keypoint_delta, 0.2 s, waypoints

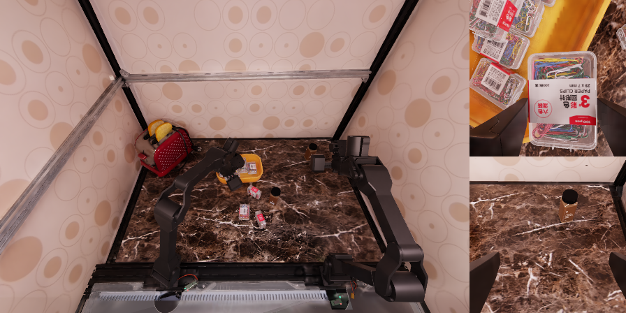R 363 591 477, 1 65 76, 100 -1 -1, 86. L -25 769 528, 18 94 30, 47 19 -86, 47. Camera 876, 0 77 64, 100 1 0

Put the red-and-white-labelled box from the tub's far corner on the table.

R500500500500500500500500500 L503506463494497516501503488
